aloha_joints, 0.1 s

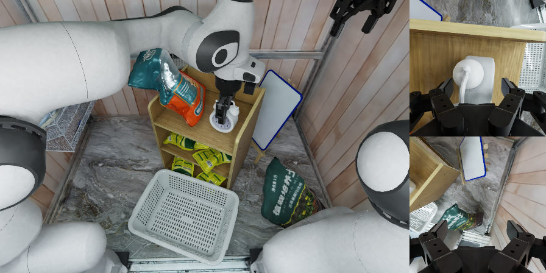R joints 23 -16 -28 -82 -8 68 -68, 408 -417 635, 0 0 -100, 26 -97 0, 85. L joints 5 3 -54 -102 2 104 18, 378 -127 395, 0 -1 -100, -92 39 0, 70. Camera -120 -48 890, 63 -2 -78, -2 -100 0
[0.079, 0.051, -0.948, -1.781, 0.032, 1.817, 0.310, 0.83, 0.395, -0.271, -0.494, -1.423, -0.144, 1.184, -1.186, 1.00]

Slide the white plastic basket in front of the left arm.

[0.079, 0.051, -0.949, -1.730, 0.032, 1.763, 0.310, 0.83, 0.395, -0.271, -0.494, -1.423, -0.144, 1.184, -1.186, 1.00]
